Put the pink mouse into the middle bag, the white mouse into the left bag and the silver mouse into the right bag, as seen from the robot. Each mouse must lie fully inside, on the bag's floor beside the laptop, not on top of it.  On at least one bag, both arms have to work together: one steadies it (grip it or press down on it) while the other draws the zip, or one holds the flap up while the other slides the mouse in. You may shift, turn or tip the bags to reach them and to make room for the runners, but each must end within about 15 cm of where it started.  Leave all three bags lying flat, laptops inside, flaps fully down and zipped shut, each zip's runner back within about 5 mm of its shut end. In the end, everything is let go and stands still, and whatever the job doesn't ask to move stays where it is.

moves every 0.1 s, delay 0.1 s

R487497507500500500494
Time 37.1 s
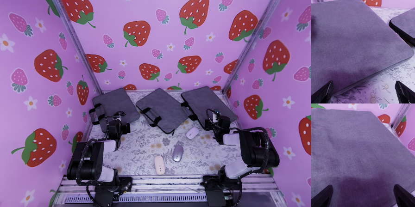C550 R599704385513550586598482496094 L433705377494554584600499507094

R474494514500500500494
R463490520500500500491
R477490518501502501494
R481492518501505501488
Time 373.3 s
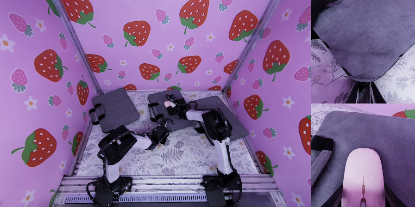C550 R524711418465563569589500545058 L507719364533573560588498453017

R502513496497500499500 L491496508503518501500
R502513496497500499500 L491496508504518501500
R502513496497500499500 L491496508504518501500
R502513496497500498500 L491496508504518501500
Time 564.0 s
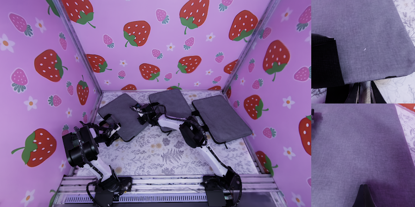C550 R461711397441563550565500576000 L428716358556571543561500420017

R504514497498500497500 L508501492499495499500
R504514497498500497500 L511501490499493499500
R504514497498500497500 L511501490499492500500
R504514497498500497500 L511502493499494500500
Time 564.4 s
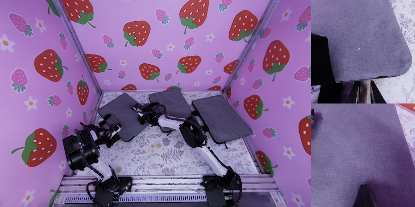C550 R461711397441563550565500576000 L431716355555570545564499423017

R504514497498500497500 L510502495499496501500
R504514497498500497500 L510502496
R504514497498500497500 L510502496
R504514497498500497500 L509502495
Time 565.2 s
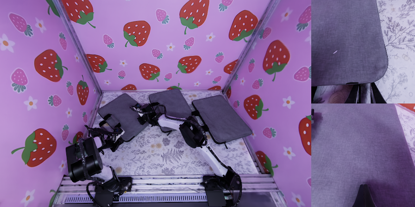C550 R461711397441563550565500576000 L439716349553570547568498427017

R504514497498500497500 L501502502500479502500
R504514497498500497500 L499502504499477502500
R504514497498500497500 L498502505500476502500
R504514497498500497500 L497501506500474502500
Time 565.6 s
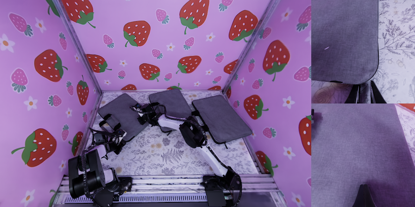C550 R461711397441563550565500576000 L442717347544571555579498439017

R504514497498500497500 L496501506500473502500
R504514497498500497500 L496501506500473501500
R504514497498500497500 L495500506501472501500
R504514497498500497500 L495500507501472501500
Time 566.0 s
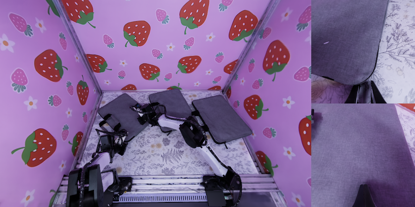C550 R461711397441563550565500576000 L445718346533572561589498455017

R504514497498500497500 L494498508502471501500
R504514497498500497500 L494498508502471501500
R504514497498500497500 L493498508503470501500
R504514497498500497500 L493497508503470501500
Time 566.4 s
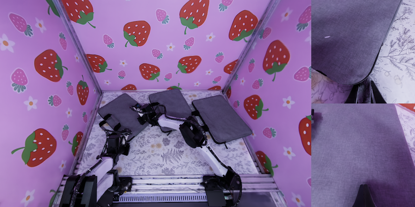C550 R461711397441563550565500576000 L447718346519574565596499472017

R504514497498500497500 L493496508504469500500
R504514497498500497500 L493495509504469500500
R504514497498501497500 L493494510505469500500
R504514497498500497500 L495493511505470500500
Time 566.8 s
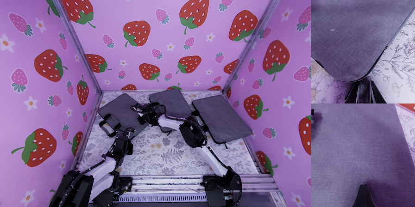C550 R461711397441563550565500576000 L448719346504574567600501493017

R504514497498500497500 L495492511506470500500
R504514497498500497500 L496492510506470500500
R504514497498500497500 L495494508505471500500
R504514497498500497500 L497494508505471500500
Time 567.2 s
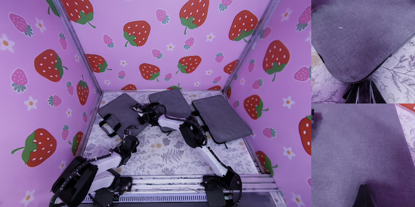C550 R461711397441563550565500576000 L450719347488574566599503515017

R504514497498500497500 L498494508505472500500
R504514497498500497500 L499494509506473500500
R504514497498500497500 L499494509506473500500
R504514497498500497500 L501494510507475500500
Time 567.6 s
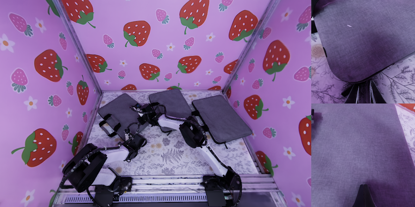C550 R461711397441563550565500576000 L451719348472575561593504537017

R504514497498500497500 L504494512507477500500
R504514497498500497500 L506494514507483500500
R504514497498500497500 L507494515507489500500
R504514497498500497500 L508494516508493500500
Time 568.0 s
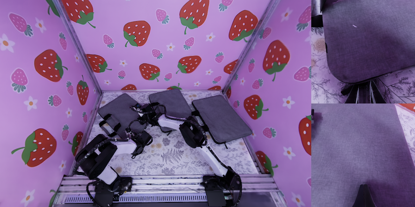C550 R461711397441563550565500576000 L453719350462575555586505551017

R504514497498500497500 L510494518508496500500
R504514497498500497500 L512494519508497500500
R504514497498500497500 L512495519507498500500
R504514497498500497500 L512494518507498499500
